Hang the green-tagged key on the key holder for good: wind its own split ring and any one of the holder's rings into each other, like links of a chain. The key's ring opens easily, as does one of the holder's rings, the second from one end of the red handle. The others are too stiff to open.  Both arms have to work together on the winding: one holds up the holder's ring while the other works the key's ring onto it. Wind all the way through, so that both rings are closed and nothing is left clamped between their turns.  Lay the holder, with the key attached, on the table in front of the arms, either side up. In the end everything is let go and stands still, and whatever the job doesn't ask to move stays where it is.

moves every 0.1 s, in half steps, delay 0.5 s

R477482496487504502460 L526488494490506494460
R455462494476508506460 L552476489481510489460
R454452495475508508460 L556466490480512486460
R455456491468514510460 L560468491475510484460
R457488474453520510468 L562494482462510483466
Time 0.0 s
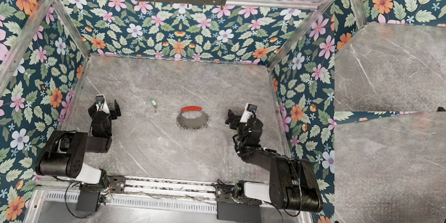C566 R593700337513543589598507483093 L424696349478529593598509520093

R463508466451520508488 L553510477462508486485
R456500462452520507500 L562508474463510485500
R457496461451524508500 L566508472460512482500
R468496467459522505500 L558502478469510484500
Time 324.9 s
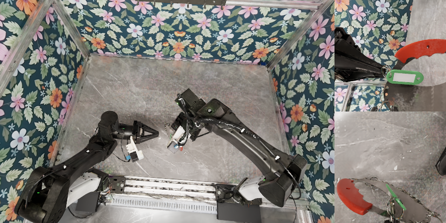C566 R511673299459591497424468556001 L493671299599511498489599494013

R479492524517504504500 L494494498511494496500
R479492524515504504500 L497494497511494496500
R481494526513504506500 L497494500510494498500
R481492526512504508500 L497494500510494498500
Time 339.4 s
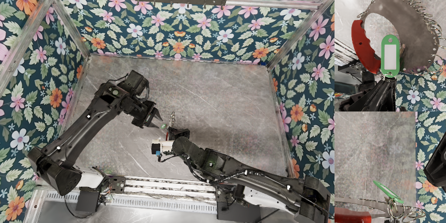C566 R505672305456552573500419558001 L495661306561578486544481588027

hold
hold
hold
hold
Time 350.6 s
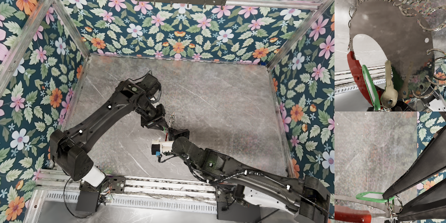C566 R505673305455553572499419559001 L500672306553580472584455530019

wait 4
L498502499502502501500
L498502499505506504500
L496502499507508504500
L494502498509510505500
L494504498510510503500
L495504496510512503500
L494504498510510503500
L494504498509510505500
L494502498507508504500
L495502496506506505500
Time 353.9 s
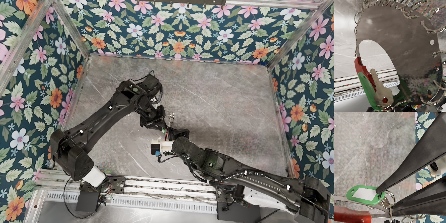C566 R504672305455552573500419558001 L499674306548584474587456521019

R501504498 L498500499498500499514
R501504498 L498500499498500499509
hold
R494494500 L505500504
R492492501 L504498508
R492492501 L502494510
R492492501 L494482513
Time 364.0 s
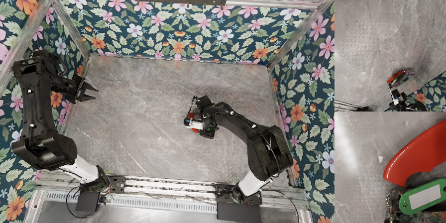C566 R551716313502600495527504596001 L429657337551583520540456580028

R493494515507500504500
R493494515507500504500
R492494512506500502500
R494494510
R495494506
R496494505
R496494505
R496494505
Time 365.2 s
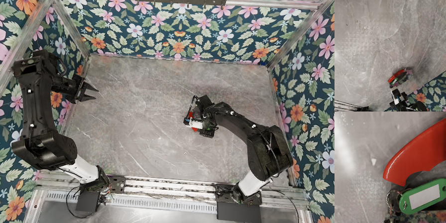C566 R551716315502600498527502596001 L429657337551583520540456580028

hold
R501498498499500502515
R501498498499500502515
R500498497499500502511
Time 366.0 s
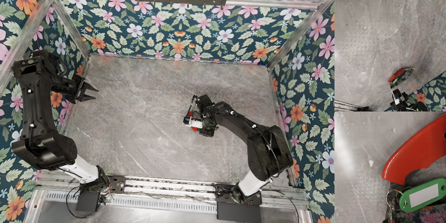C566 R551715316501600499527501596014 L429657337551583520540456580028

R500436497
R503410497
R509400492
R520408480494500498500
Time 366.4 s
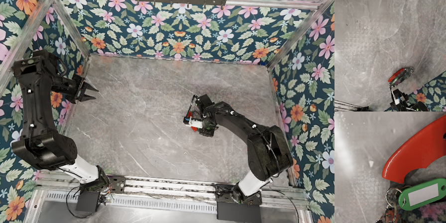C566 R550715316501600499527501596014 L429657337551583520540456580028

R528414474491500495500
R526448472488500495500
R519478477488498495500
R512502479488498495500
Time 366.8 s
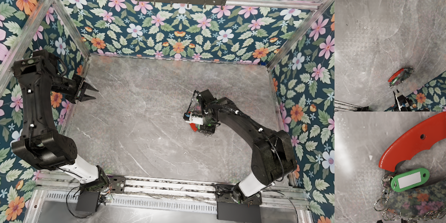C566 R549702318499600503527498596014 L429657337551583520540456580028

R509510487491498495500
R506508492494498498500
R504508495
R503508497
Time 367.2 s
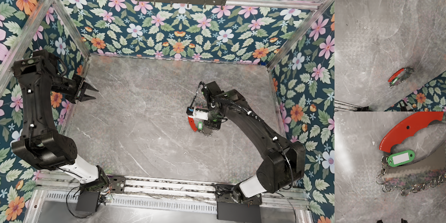C566 R551690317499600502528498596014 L429657337551583520540456580028

R501508498
R501508498
R501508498
R501508498
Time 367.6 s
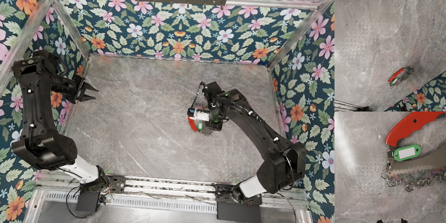C566 R552690315500600500527500596014 L429657337551583520540456580028

R501508498
R501506498
R501504498
hold
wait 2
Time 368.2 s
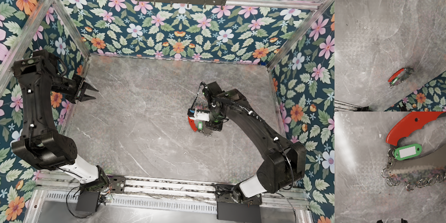C566 R552691315500600499526501596014 L429657337551583520540456580028

hold
hold
hold
hold
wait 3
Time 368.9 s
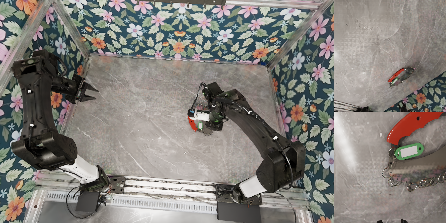C566 R553691315500600498526501596014 L429657337551583520540456580028

hold
hold
hold
hold
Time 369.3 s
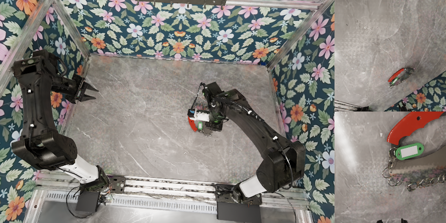C566 R553691315500600498526501596014 L429657337551583520540456580028

done
